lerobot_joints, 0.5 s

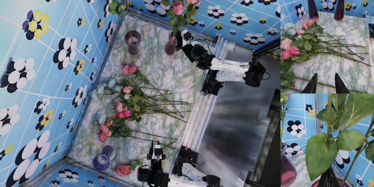R joints -3 65 33 30 31 -2, 360 -414 267, 82 -57 -4, -57 -82 6, 3. L joints 15 71 59 -67 62 79, 245 216 220, 30 -83 -47, -94 -34 0, 29. Camera 405 40 1210, 2 -6 -100, -93 -36 0
{"right_j1.pos": -3.1, "right_j2.pos": 65.2, "right_j3.pos": 32.7, "right_j4.pos": 30.0, "right_j5.pos": 31.5, "right_j6.pos": -1.8, "right_grip.pos": 4, "left_j1.pos": 15.3, "left_j2.pos": 71.1, "left_j3.pos": 58.5, "left_j4.pos": -67.5, "left_j5.pos": 62.0, "left_j6.pos": 79.1, "left_grip.pos": 31}

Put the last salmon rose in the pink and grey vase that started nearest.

{"right_j1.pos": -3.4, "right_j2.pos": 65.7, "right_j3.pos": 32.5, "right_j4.pos": 31.5, "right_j5.pos": 31.2, "right_j6.pos": -1.9, "right_grip.pos": 39, "left_j1.pos": 15.3, "left_j2.pos": 71.1, "left_j3.pos": 58.5, "left_j4.pos": -67.5, "left_j5.pos": 62.0, "left_j6.pos": 79.1, "left_grip.pos": 32}
